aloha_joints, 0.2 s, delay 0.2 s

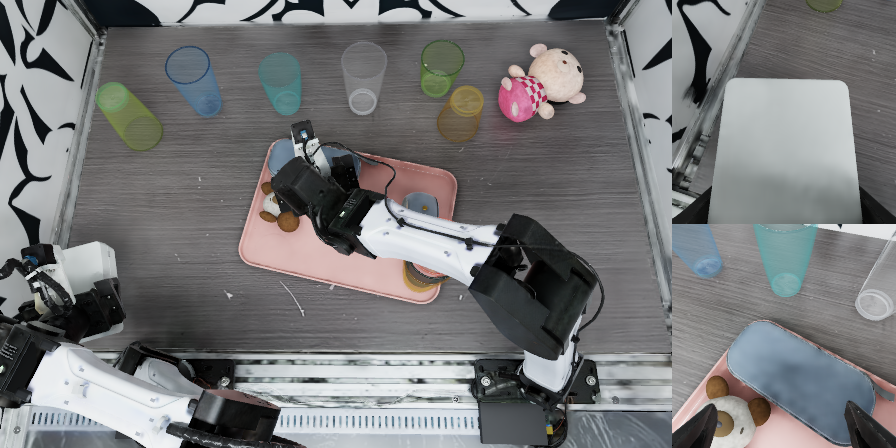R joints 56 114 76 -9 27 26, 352 74 103, 72 25 -65, 32 -95 0, 88. L joints 70 38 34 -62 31 48, 132 418 134, 60 16 -78, 28 -96 2, 78. Camera 2 1 873, 31 3 -95, 0 -100 -3
[1.229, 0.659, 0.592, -1.076, 0.539, 0.831, 0.86, 0.984, 1.991, 1.335, -0.165, 0.475, 0.454, 0.98]

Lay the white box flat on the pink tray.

[0.817, 0.605, 0.666, -1.141, 0.487, 0.732, 0.79, 0.873, 1.901, 1.354, -0.320, 0.489, 0.437, 0.99]
